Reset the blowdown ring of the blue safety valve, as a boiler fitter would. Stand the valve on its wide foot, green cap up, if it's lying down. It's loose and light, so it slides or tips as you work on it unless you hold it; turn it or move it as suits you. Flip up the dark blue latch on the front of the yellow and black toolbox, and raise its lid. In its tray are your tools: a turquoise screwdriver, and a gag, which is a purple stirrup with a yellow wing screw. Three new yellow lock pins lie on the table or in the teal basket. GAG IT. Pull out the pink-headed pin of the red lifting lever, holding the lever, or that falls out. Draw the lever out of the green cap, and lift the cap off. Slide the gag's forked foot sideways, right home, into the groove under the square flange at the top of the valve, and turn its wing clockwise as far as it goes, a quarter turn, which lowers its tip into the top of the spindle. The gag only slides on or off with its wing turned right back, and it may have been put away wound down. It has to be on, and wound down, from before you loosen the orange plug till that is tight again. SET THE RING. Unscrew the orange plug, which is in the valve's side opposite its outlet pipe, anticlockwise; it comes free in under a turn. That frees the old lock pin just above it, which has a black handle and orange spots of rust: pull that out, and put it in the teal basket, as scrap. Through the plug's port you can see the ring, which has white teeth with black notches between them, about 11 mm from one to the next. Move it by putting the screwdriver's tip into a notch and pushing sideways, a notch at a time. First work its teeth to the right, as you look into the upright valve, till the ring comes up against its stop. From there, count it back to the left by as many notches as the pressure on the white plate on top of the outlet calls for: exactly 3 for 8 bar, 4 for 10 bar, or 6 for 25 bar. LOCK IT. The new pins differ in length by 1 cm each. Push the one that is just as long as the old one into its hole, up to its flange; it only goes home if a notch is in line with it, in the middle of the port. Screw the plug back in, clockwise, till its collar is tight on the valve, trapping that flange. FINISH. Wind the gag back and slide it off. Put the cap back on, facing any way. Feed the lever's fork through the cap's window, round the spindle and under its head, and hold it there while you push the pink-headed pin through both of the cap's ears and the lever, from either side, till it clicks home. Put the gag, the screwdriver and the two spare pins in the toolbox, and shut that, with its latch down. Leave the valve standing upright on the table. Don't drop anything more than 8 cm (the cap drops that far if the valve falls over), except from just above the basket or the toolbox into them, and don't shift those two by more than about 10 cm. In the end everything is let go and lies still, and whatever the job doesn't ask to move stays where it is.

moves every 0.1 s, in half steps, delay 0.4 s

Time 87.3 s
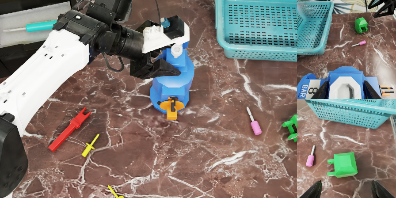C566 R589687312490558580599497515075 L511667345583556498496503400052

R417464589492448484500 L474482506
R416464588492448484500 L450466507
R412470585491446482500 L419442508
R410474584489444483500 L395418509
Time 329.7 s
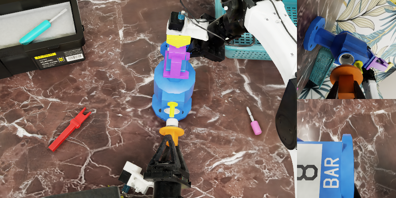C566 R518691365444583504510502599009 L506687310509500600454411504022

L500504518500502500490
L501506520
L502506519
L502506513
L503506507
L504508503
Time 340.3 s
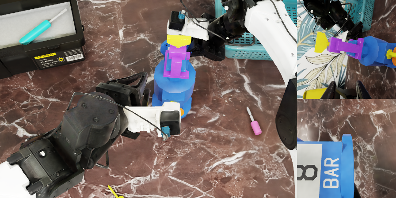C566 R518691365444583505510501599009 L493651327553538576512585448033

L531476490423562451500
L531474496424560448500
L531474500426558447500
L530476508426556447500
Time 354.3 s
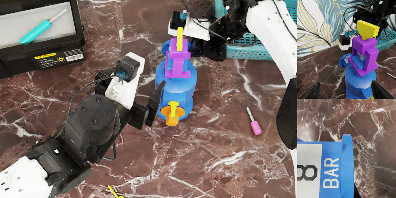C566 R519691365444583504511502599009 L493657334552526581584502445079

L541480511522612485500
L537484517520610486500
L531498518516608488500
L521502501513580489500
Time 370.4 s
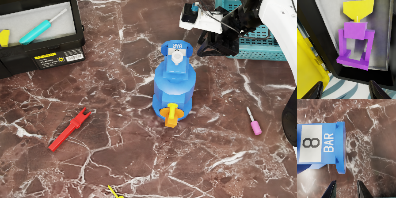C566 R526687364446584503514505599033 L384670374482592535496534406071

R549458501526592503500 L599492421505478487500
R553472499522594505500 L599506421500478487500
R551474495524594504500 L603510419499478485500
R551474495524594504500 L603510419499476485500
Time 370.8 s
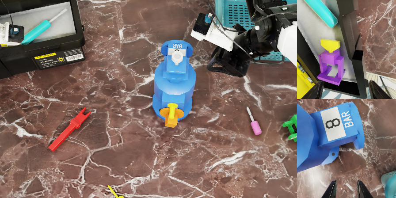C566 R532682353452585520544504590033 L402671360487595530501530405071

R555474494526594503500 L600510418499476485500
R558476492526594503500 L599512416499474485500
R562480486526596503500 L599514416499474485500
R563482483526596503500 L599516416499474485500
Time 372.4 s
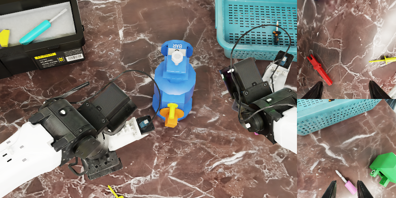C566 R562689332541577548582492443033 L472685302507598518534515407071

R572502438515594490500 L607552424492472484500
R560494453513568489500 L610548424492472484500
R542488467510542488500 L615542426493472481500
R526482476506520490500 L587522455497478484500
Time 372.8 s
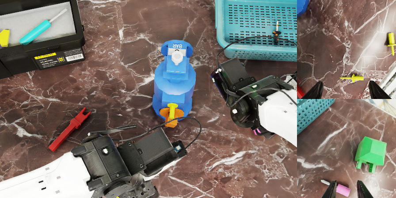C566 R568692326558576529550495413033 L490691288514598517543509410071

R519482484504510489500 L555506485500482487500
R517482489502506490500 L526496503502488490500
R515484490502504490500 L516494510502492495500
R514484493502502490500 L512496510503496496500
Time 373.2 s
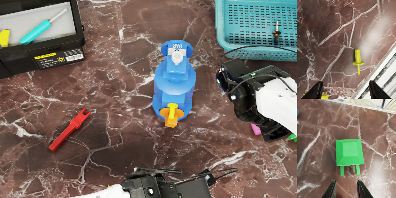C566 R574694321566574512519499402033 L505700273517598513551503414071

R510488497501500493500 L510496511
R506490499 L509498509
R503494501 L506500508
R501496502 L501504506
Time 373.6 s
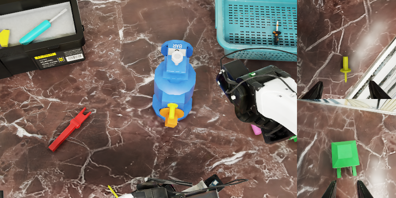C566 R575693319568573511516499401033 L509700271520597513555500417071

L498504505
L497504504
hold
hold
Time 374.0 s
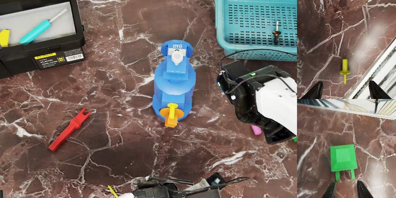C566 R577692319570571510516499401033 L510699272522597514556499417071

hold
hold
hold
hold
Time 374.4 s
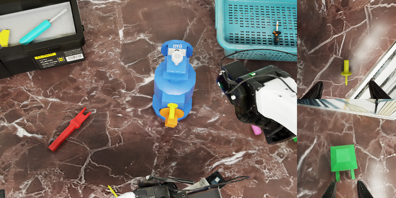C566 R577692319570571510516499401033 L510700272521597515556500417071

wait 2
R514518506501492502540 L506520504500500500460
R528530511501486502540 L510534506500500500460
R535540512500482500525 L513544509500500500474
R526534512499482498500 L508536507500500500495
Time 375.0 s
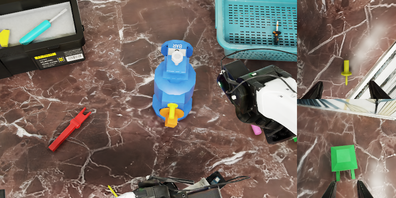C566 R577692319570571511516499401033 L510700272521597515556500417071

R517530516502484499500 L506530504
R515524517504488498500 L505524502
R516524515504492498500 L504526503
R512518510504494498500 L499522503
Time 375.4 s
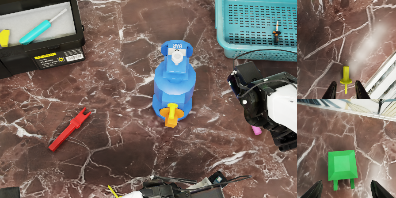C566 R581695319568572513520499402074 L512704274521597515557500418029

R510518506503494496500 L496520502
R511520504 L497520499
R513520505 L497522499
R515520504 L496524500
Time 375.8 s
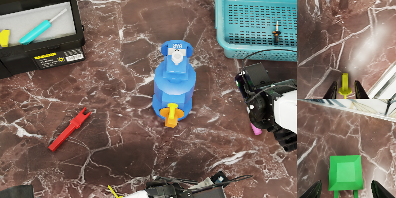C566 R583698321567572517525499403075 L514707274522596515557500418028

R512520503 L496522500
R509518500 L495514498
R504516498 L495510498
R503514496 L492508497
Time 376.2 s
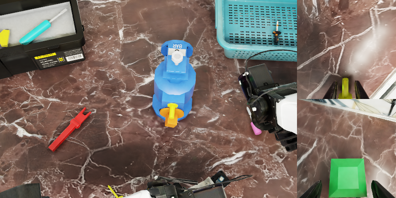C566 R585699322567572519526500404075 L514710275522596515557500418028

R505514496 L492508497
R504514494 L492508497
R502512495 L492506497
R501508497 L495504498
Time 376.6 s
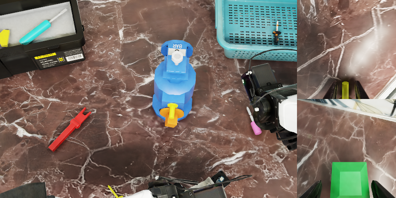C566 R586700323567572520527501404075 L515711275522596515557500418028

R502506499 L496502497
R500506500
R499506498
R501504497
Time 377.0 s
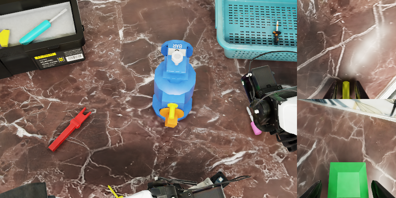C566 R586701322568571520527501404075 L514712275521596515557500417028

hold
hold
hold
hold
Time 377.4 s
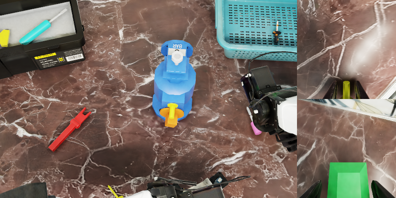C566 R586702322568571519527500404075 L514712275521597515556500417028

R500500500499500503460 L500500500498500501471
R500500500501500502460 L500500500498500501471
R500500500501500502460 L500500500500500500489
R498500501501500502460 L500500500500500500492
R498498501501500502460 L500500500500500500492
R498498501501500502460 L500500500500500500492
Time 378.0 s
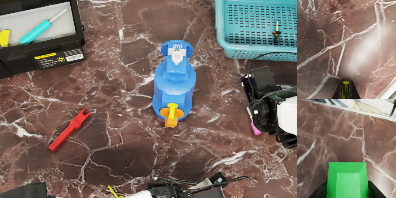C566 R586702322568571519527500404054 L514712275521597515556500417010

hold
hold
L500492500
L500484500
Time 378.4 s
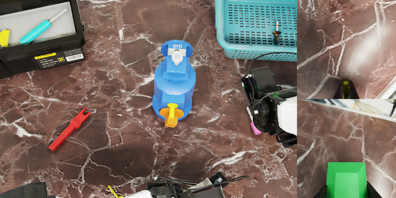C566 R587702322568571519527500404050 L514712275521597515556500417009

R494468501 L495450498
R489438501501498502490 L488418494
R467422500501486502490 L470406508503496496492
R445416502503476501490 L457404521505494493492
R429426495499468498490 L439420530506492495491
R446450493495476498490 L443452525504494500491
R450452493495478498490 L435470527505494502491
R446448495496476497490 L430474534507494501491
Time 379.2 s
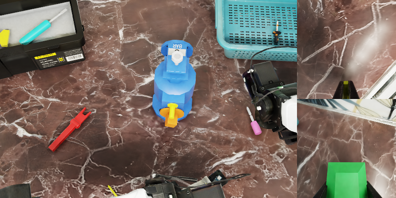C566 R585695322567571522529501404050 L511704275521597515557500418009

R433438495499470498490 L418470542510492497491
R441444497502474499490 L439464539511494495491
R445444498500474500490 L443464539511494495491
R445444496499474498490 L441468540511494495491
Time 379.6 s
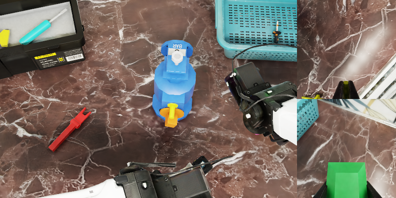C566 R575688322563572530543500410050 L503697279521596517561500420009

R433436495499468498490 L427470547512492497491
R443444497500474500490 L440472536509494496491
R445444496500474500490 L445468538511496495491
R444444494499474498490 L441472540511496495491
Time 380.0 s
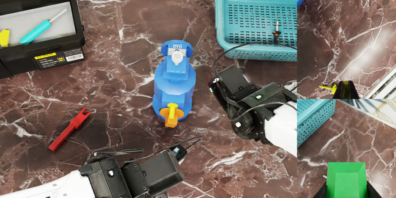C566 R565681322558572539556500417050 L493694286522595521565502424009

R430438494500468500490 L430472547512494497491
R442446495502474499490 L446474535509496496491
R445448496500474500490 L450474535509498496491
R444446494499472498490 L448476539509498496491
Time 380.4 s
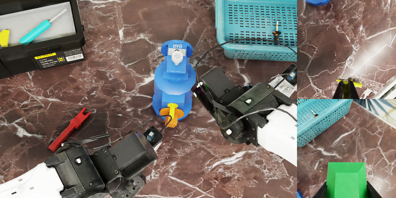C566 R556674322552572547567500426050 L483691293522594526569503428009

R429438495499466498490 L436474547509494496491
R441450497500472500490 L451476537509498496491
R441456497499472498490 L456476537508500494491
R438458497497472495490 L453476541508500494491
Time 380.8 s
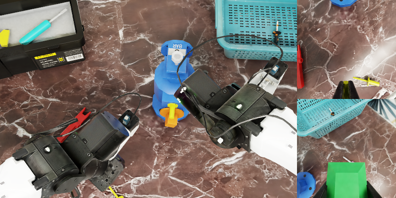C566 R545666321543572555578500438050 L471688301522593531574505433009

R425450496498466496490 L443474552510496493491
R437458497498472496490 L459472540512498492491
R438460497498472496490 L467468543514500491491
R434458496498472496490 L467464551515500490491
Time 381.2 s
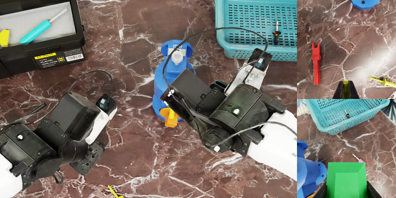C566 R537659321535572561586502449050 L463685308521591535577507437009

R420452496498466496490 L459460567517496489491
R435460498499472498490 L471458563520498490491
R438460497499472498490 L475458568520498490491
R434460496498470496490 L473460573520498490491
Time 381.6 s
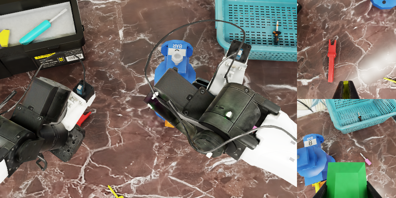C566 R527652320526571565592501462050 L453685314519591536581507441009

R420450495499464498490 L462458583519494489491
R431462496499470498490 L474460570520498490491
R458480496497480499490 L477458571520498490491
R479494497496490497490 L475458577520498490491
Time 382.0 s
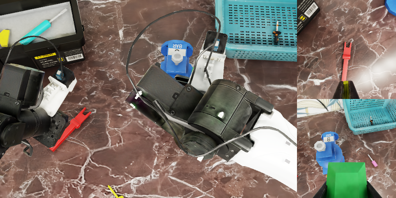C566 R518645320517571568597501475050 L445683322518589541584507446009

R486500498497494499490 L466456590522494490491
R485498501 L473460577521494492491
R485496501 L477460576522496491491
R485496501 L475458581522494491491
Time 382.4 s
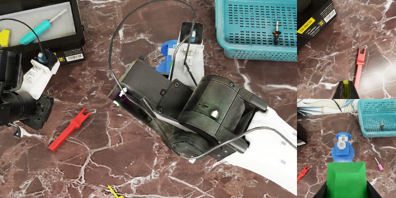C566 R510640320508572569599500488050 L437681331518588545587507451009

R487496502 L466456594524492490491
R489498501 L475458581522494494491
R493498499 L478458584523494493491
R496498500 L478458588522492491491
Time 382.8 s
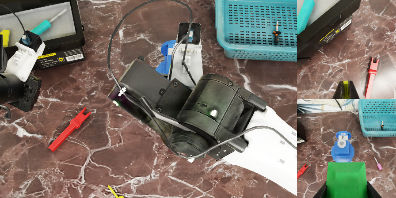C566 R510640320508572569599499489050 L431679341517585549590506457009

R496498502 L471458601524490490491
L477462585521490492491
L481462585522490491491
L485460589522490491491
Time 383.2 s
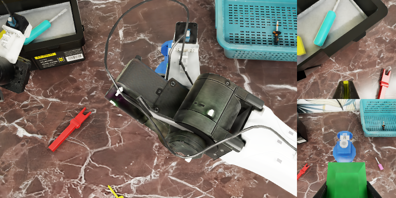C566 R508640320507572569600499490050 L425678351516583554592506462009

L480458605524486490491
L484462590522488491491
L485464589522486491491
L485464592522486491491
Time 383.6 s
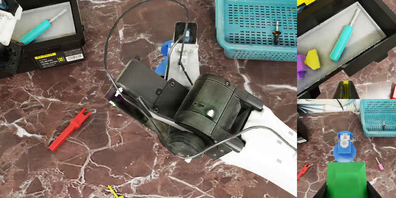C566 R508640320507572569600500490050 L420677362515580558595506468009

L481460607522484491491
L482464591522486494491
L486466567518488496491
L489468545516490497491
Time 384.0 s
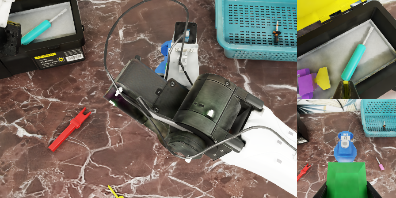C566 R508639320507572569600500490050 L418676374513577563596505474009

L493488537510492497491
L494508529504494498491
L496522524499496498491
L496522520499496498491
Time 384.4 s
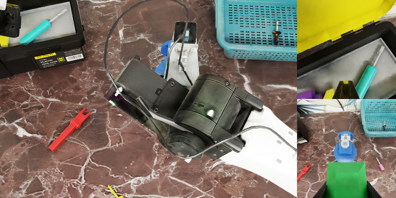C566 R508639320507572569600500490050 L416676385512574567598503479009

L497512517502496499491
L497502517502496499491
L497500517
L497502517502498499491
